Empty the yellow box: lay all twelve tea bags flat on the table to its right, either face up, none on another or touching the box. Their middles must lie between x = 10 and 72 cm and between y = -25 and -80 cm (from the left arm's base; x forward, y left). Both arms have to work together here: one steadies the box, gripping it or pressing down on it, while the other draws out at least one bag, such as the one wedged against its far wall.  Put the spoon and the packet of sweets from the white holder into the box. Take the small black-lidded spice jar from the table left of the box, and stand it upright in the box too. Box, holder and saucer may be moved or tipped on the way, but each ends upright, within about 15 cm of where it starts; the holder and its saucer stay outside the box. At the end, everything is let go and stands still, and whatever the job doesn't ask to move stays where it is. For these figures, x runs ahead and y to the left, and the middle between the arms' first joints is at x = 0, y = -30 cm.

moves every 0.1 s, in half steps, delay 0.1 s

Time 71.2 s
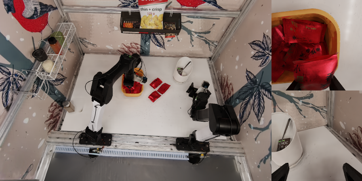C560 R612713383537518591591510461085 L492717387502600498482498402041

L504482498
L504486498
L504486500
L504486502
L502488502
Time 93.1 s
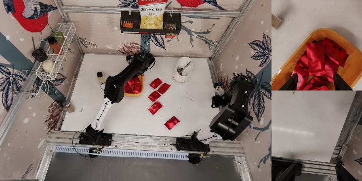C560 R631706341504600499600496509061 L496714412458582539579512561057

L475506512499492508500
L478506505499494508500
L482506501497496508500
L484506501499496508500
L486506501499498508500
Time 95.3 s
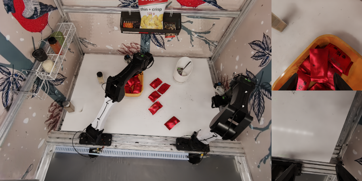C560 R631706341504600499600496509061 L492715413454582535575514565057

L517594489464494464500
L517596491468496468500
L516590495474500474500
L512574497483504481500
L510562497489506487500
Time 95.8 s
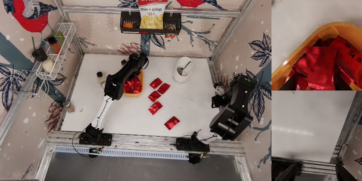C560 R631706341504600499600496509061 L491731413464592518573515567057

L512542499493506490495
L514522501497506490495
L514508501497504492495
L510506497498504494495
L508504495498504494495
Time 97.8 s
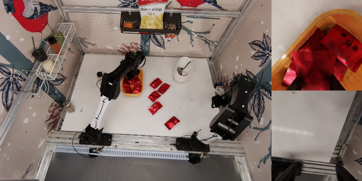C560 R631706341504600499600496509061 L493724410482597515576504564041

L510448503505506456500
L516470503504506468500
L520484505505506480500
L518494505503504488500
L512498503504504494500
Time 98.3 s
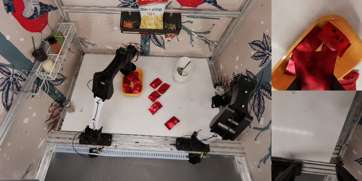C560 R631706341504600499600496509061 L492716410503599516576488564041

L508498503504502496500
L506498504
L504496504
L504494504
L502492504
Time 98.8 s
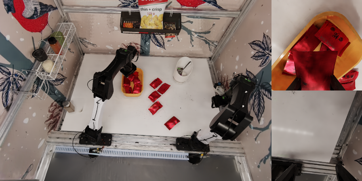C560 R631706341504600499600496509061 L493716411505599516576486563041

L502494502
hold
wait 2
L512502473498514502500
L525502448498528504500
L533502426498540506500
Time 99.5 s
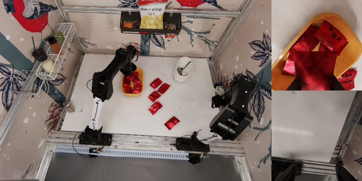C560 R631706341504600499600496509061 L493716408504599516579487561041

L549496421500548504500
L540496445502538502500
L535500450500536502500
L532506444500538504500
L525508450498532504500
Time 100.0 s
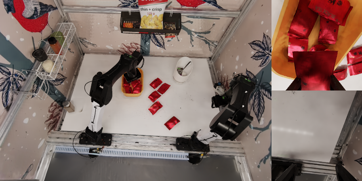C560 R631706341504600499600496509061 L501715394506599514592489538041

L530504442498536504500
L538502437500540504500
L528506446498534504500
L532504440498536506500
L532504438498538506500
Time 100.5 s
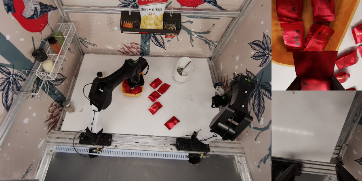C560 R631706341504600499600496509061 L508715381507599511598491516041

L523508446498532506500
L526506440498536506500
L530506436498538506500
L523506448498532506500
L528506440498536506500
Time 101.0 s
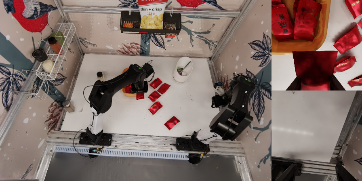C560 R631706341504600499600496509061 L514715369507599509599493492041

L528506434499538508500
L518506445499530508500
L522506436499534508500
L522506432499538510500
L514508445497530510500
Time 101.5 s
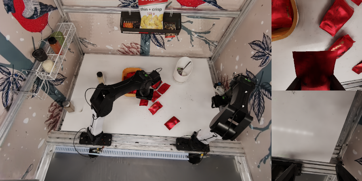C560 R631706341504600499600496509061 L520715358508599507596495472041

L518508439497534510500
L520508433497538510500
L514508445499532510500
L520508437499534510500
L522510434499538512500
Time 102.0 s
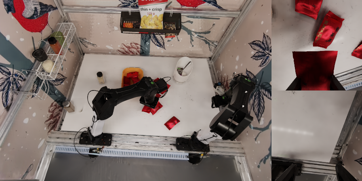C560 R631706341504600499600496509061 L526715345507600505587496451041

L517510449499530510500
L522518442499534510500
L526526442499536512500
L523528452499530512500
L521554457499526512500
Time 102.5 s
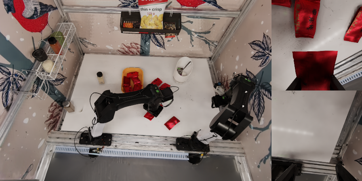C560 R631706341504600499600496509061 L531715333506600503574498432041

L516578467499522512500
L512592471499520512500
L507610482499514512500
L507616491499508508500
L506606500500504506500
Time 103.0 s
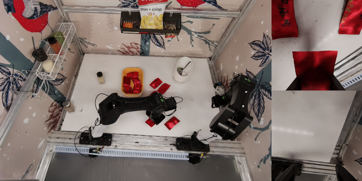C560 R631706341504600499600496509061 L532728325502600501564500423041

L506592504
L508580503
L506560502500500504514
L502546502500500506512
L498536500500500506507
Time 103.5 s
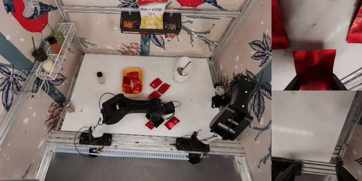C560 R631706341504600499600496509061 L534737326504600502563499422054

L492532499499500508500
L490532499499500510500
L488532497499500510500
L490498499499500510500
L492458499500500506500
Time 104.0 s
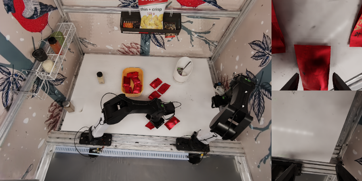C560 R631706341504600499600496509061 L534740326502600501563500422054

L496406504500498502500
L497368510
L481362543500486496500
L459370571500476496500
L440408588498470498500
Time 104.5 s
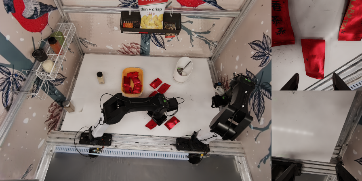C560 R631706341504600499600496509061 L535726328502600502565500424054

L438442590496468498500
L447462580496472496500
L469468546498484494500
L475466548497484492500
L476466556497482490500
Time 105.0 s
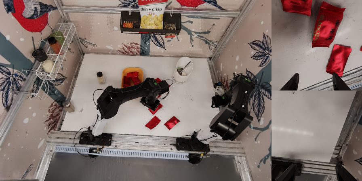C560 R631706341504600499600496509061 L525720347500600501579500439054

L471464572497476488500
L478466560499480490500
L478472560499480492505
L478476558497480492505
L473480570497478492500
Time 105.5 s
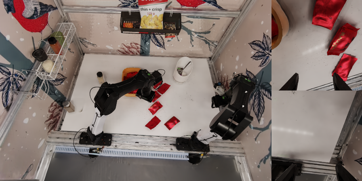C560 R631706341504600499600496509061 L520716359505600501587496450058

L476488556496482494500
L472492558496480496500
L476492558496480496500
L473490572496476494500
L478490556496480494500
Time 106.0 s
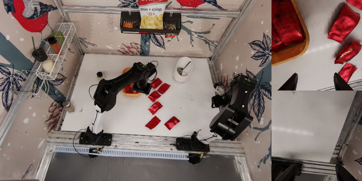C560 R631706341504600499600496509061 L514715373507600502593494463058

L474492554496480494500
L479490543494482494500
L481490547496482494500
L483490543496482494500
L482492535496484496500
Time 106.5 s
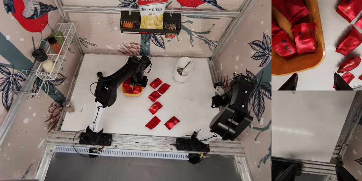C560 R631706341504600499600496509061 L510715385509600502596492474058

L486492527494486496500
L489492521494488496500
L491494517496488496500
L489494515496488496500
L491494517496488496500
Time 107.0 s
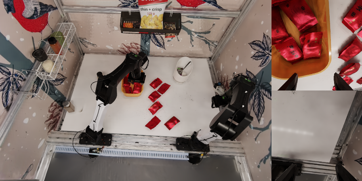C560 R631706341504600499600496509061 L507715389510600502597491478058

L491492519496488496500
L493494516496490496500
L495494508496492498500
L496494502496492498500
L498494502498494498500
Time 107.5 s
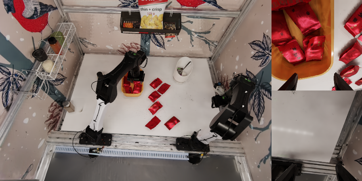C560 R631706341504600499600496509061 L506715392510599501598490481058

L498494502498494498500
L498494502498494498500
L498494502498494498500
hold
hold
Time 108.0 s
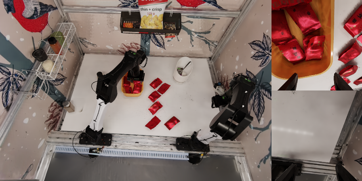C560 R631706341504600499600496509061 L506714392511599501598490483058

hold
hold
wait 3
L500528500500504498500
L500558498500508496500
L498584496500510496500
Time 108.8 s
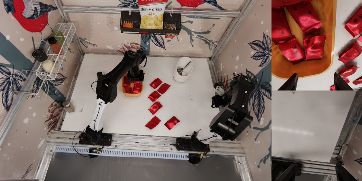C560 R631706341504600499600496509061 L506716391510599499598490484058

L502582500506510494500
L513556513511510491500
L519540519515508489500
L523526519515508489500
L521528511512506493500
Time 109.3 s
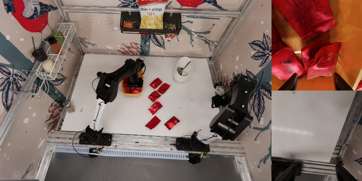C560 R631706341504600499600496509061 L505734390511599496598489483058

L520524505508506495500
L516524503506506496500
L510522499504504498495
L506520494500504500495
L505514492500504500495
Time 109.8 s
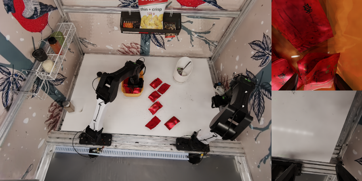C560 R631706341504600499600496509061 L506736392513599500598488482055

L505512492500504500495
L505512492500504500495
L503512490500506500495
L503508490500504500495
L504504494500504500495
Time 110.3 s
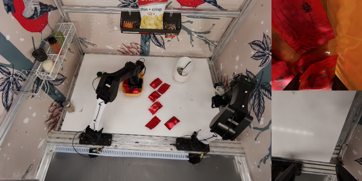C560 R631706341504600499600496509061 L506738391513599499598487482045

L504498496500504500495
L504496498500504500495
L502496498500502500495
L500496500500500500495
L500496500500500500495
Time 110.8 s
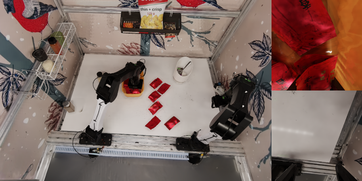C560 R631706341504600499600496509061 L507738391513599499597487480039

L500496500500500500495
L500498500500500500495
L500498500500500500495
L500496502500500500495
L496468502502500502508
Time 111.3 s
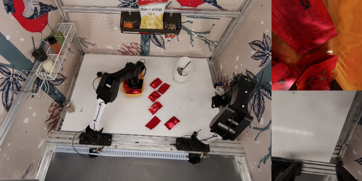C560 R631706341504600499600496509061 L507738391513599499597487480036

L492438503
L486400505505500510500
L480372505509500517500
L476376502509500521500
L467398492506498526500
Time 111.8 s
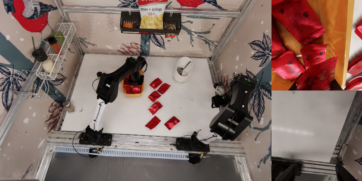C560 R631706341504600499600496509061 L508722393510599503597491479036

L465444484499496522500
L465478486495496518500
L471504490493496514500
L480506495497496510500
L486506503501496508500
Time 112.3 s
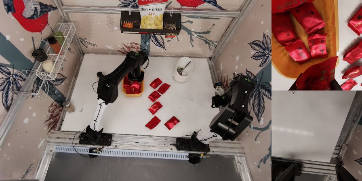C560 R631706341504600499600496509061 L506714391503600503597497478036

L488506507500496506500
L490504507500496504500
L492504505
L496500504
hold
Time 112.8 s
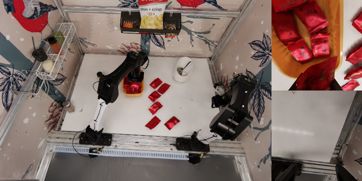C560 R631706341504600499600496509061 L504715391501600503598500478036

hold
hold
L525500482504508498500
L548500463506516496500
L542500465504514496500
L557488456507520491500
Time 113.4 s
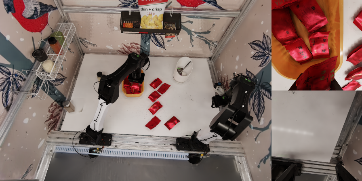C560 R631706341504600499600496509061 L508719387498600500596502474036

L561474460511520487500
L569474449513524485500
L552472464511518487500
L558474462511520485500
L561474460511522485500
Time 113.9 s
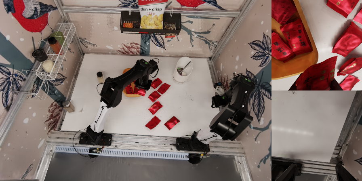C560 R631706341504600499600496509061 L519719378502600504592500461036

L569476451511526483500
L554474462509520485500
L559472458509522485500
L563472456509524483500
L571474447511528483500
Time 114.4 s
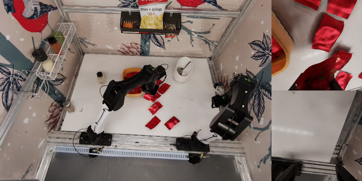C560 R631706341504600499600496509061 L529720370505600506587498451036

L555474460509524485500
L559476456509526485500
L561476458509526485500
L571476451509528483500
L558478464509522485500
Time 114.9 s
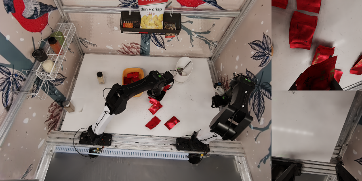C560 R631706341504600499600496509061 L539719361510599508580497440036

L566486462507526487500
L568498461505526490500
L577508455505530492500
L556514464504524496500
L544536467498520504500
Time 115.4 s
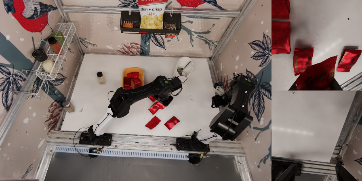C560 R631706341504600499600496509061 L552719350517598509569495428036

L535554478497516512500
L533568480495516516500
L515584485491512523500
L499588484490510525500
L493572486491508521500
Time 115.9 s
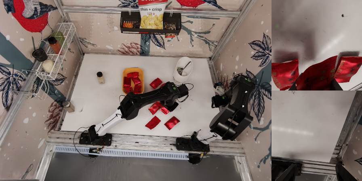C560 R631706341504600499600496509061 L558731348509599506566498425036

L491556491493508514500
L493544492496506506500
L500524494498506502514
L500514494500506500512
L508500497500506496507
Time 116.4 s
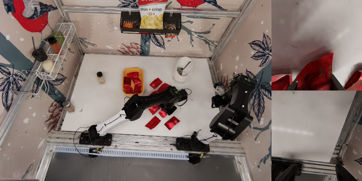C560 R631706341504600499600496509061 L556742347500600502565501424044

L506500498500506496500
L504498496500506498500
L504498496500506498500
L504464496503506490500
L504432496507504484500
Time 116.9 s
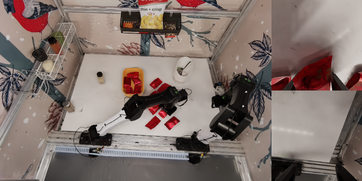C560 R631706341504600499600496509061 L556743347501600502564501423048

L498382502510500471500
L501342512515496461500
L486352527516484463500
L471382542514474471500
L453424549509468481500
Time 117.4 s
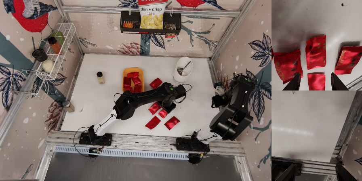C560 R631706341504600499600496509061 L553724346514599507564497424048

L436462560503460492500
L428476563502456496500
L436474558502458496500
L436468556504458496505
L434468557504458496505
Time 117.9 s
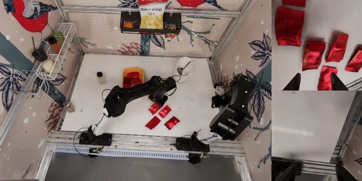C560 R631706341504600499600496509061 L539720356512599511580497441050

L433470553504458498500
L429472555504458498500
L427474553504456500500
L427476549502460500500
L425474549502458502500
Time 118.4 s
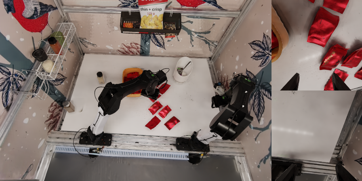C560 R631706341504600499600496509061 L526718366507599513592499461052

L419476549502458502500
L421476543500458504500
L417478544500458504506
L417476544500458504506
L421476541500460504500
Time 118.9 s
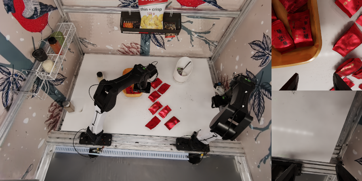C560 R631706341504600499600496509061 L514718375502599512598501482057

L420476539500460504500
L426476533502464504500
L436476530502468504500
L446474526502472504500
L459474519502478502500
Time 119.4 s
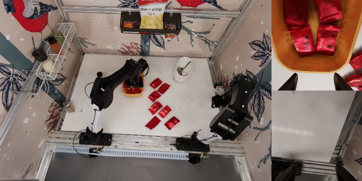C560 R631706341504600499600496509061 L500718384496599510600504504058

L467474518504480502500
L471476518504482500500
L471478518504484502500
L471478518504484502500
L473478518504484502500
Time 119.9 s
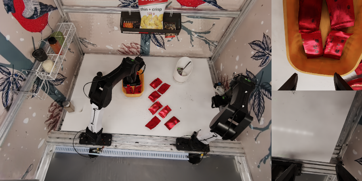C560 R631706341504600499600496509061 L496717386494599510599505510058

L475482516504484502500
L475482516502484502500
L479484513502488502500
L485486511502490500500
L488490507502492502500
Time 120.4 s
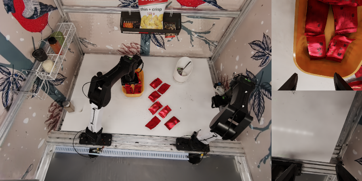C560 R631706341504600499600496509061 L493715388493599510599505515058

L490492505502492502500
L490492505502492502500
L490492505502494502500
L490492505
L492492505
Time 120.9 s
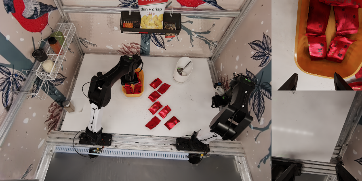C560 R631706341504600499600496509061 L492715388492599510598506517058

L496492504
L498494502
L500496502
hold
hold
